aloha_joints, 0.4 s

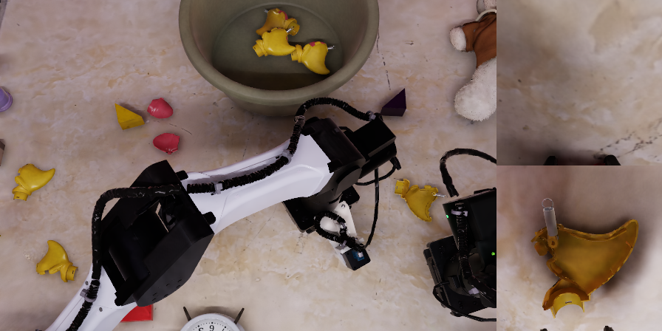R joints 18 54 25 -46 0 90, 163 -252 44, 24 7 -97, -92 -30 -25, 36. L joints -56 137 111 -64 -1 94, 258 -72 13, -1 1 -100, -50 87 1, 31. Camera -7 -1 850, 39 4 -92, 2 -100 -4
[-0.978, 2.386, 1.930, -1.111, -0.021, 1.640, 0.33, 0.316, 0.944, 0.430, -0.796, 0.005, 1.568, 0.38]

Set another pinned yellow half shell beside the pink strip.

[-0.978, 2.386, 1.931, -1.111, -0.021, 1.640, 0.27, 0.314, 0.996, 0.401, -0.699, -0.006, 1.547, 0.39]
